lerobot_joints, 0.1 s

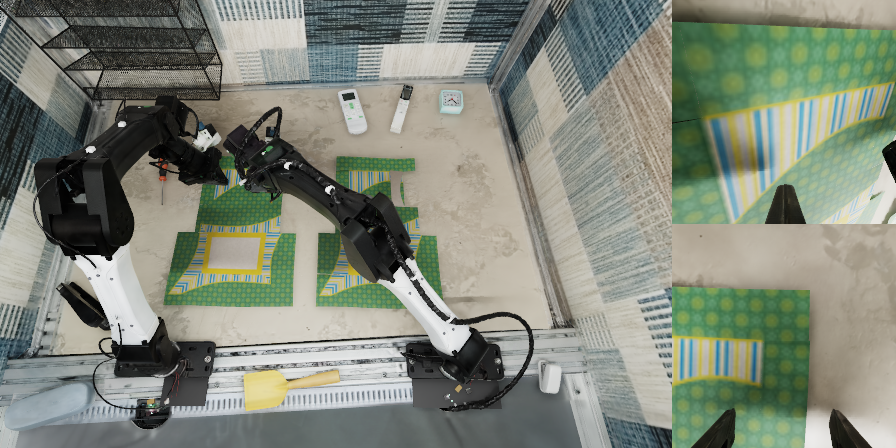R joints 49 148 136 -58 15 45, 412 98 33, 38 8 -92, 2 -100 -7, 58. L joints 0 125 95 -61 27 0, 413 230 33, -2 -45 -89, 2 -89 45, 0. Camera -11 -49 807, 37 0 -93, 1 -100 1
{"right_j1.pos": 49.1, "right_j2.pos": 148.3, "right_j3.pos": 136.3, "right_j4.pos": -58.3, "right_j5.pos": 14.6, "right_j6.pos": 45.1, "right_grip.pos": 63, "left_j1.pos": 0.0, "left_j2.pos": 125.2, "left_j3.pos": 95.3, "left_j4.pos": -60.6, "left_j5.pos": 27.1, "left_j6.pos": -0.3, "left_grip.pos": 0}

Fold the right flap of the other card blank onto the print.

{"right_j1.pos": 49.3, "right_j2.pos": 148.9, "right_j3.pos": 136.6, "right_j4.pos": -58.2, "right_j5.pos": 15.2, "right_j6.pos": 45.0, "right_grip.pos": 63, "left_j1.pos": 0.1, "left_j2.pos": 124.4, "left_j3.pos": 95.5, "left_j4.pos": -60.8, "left_j5.pos": 27.2, "left_j6.pos": -0.3, "left_grip.pos": 0}
